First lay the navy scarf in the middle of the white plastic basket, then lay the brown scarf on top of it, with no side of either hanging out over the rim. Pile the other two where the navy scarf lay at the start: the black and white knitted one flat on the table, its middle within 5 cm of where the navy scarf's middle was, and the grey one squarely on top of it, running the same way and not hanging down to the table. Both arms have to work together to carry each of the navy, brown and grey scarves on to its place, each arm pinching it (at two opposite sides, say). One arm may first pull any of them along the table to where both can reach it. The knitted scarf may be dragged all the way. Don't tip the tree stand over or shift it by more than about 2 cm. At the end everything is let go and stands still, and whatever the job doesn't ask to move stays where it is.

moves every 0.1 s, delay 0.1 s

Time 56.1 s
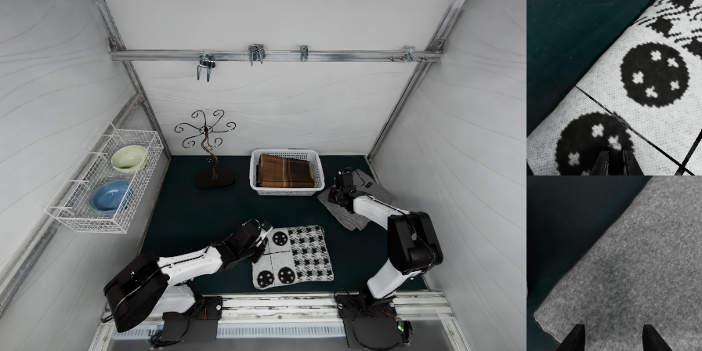C550 R590703393519576562596499472043 L501710338547575547571499430009

L475503493500505501492
L486501492500505501515
L492500492500505501515
L497498493500504501513
L499495496501503499500
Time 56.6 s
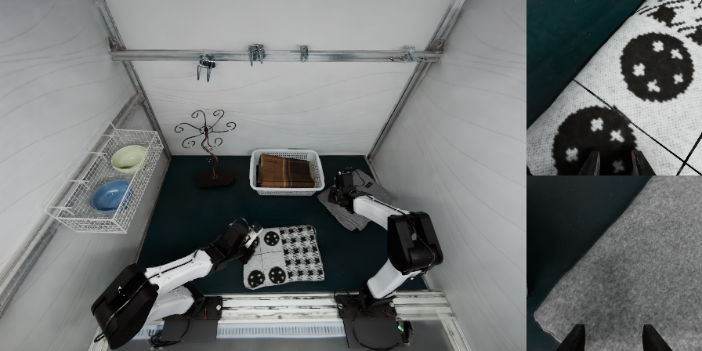C550 R590703393519576562596499472043 L493711337546576546571500429022

L500492497501503498500
L500490497501503498500
L501482497501503498500
L502476498501503498500
L504462499501503497500
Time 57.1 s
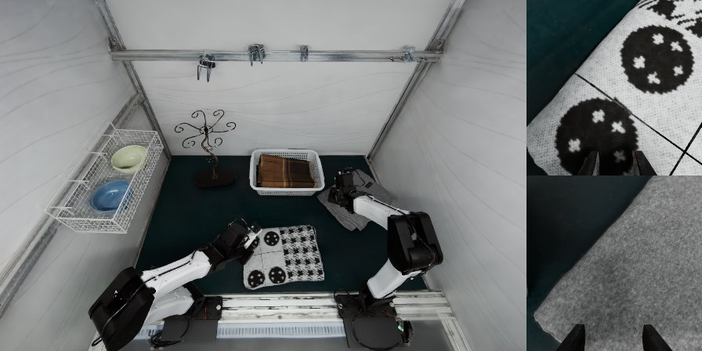C550 R590703393519576562596499472043 L492711336545577545570501428023

L505452501502502497500
L504455500501502497500
L502465497
L500481495
L500489495
